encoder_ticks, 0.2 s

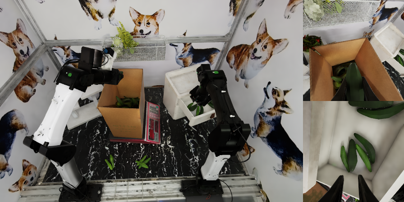R joints -2 102 111 -84 1 52, 373 -315 250, 26 -3 -96, -77 -60 -19, 28. L joints -25 105 135 -66 4 -10, 412 91 420, 70 -41 -58, -38 -91 18, 24. Camera -122 -47 854, 65 -2 -76, -4 -100 -1
2022,3205,3311,1093,2061,2639,28,1760,3241,3584,1297,2093,1936,24

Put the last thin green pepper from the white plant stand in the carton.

2022,3213,3310,1085,2068,2643,28,1756,3220,3575,1332,2110,1935,21
